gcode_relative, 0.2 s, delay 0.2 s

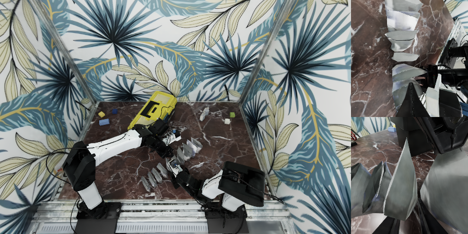R 186 -46 42, 67 54 -51, 63 -78 0, 32. L 232 -42 136, -8 -54 -84, -75 -52 41, 0. Camera -118 -58 894, 62 -1 -78, -1 -100 0

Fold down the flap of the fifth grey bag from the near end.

T1 G91 G1 X0.0 Y0.0 Z0.0 A0.0 B0.0 C0.0 S33.0
T2 G91 G1 X-0.2 Y1.4 Z0.1 A0.0 B0.0 C-0.4 S0.0
